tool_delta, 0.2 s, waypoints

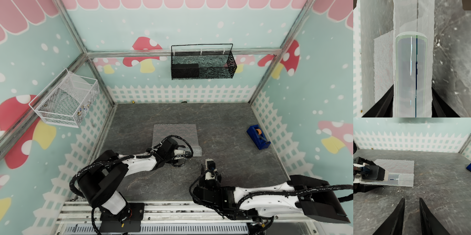R 148 695 243, -7 33 94, 100 -2 8, 28. L 0 764 356, 40 75 52, 2 56 -83, 54. Camera 796, 0 77 63, 100 0 0

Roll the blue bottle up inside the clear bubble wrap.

R500500500500500500501 L496506500497499501488
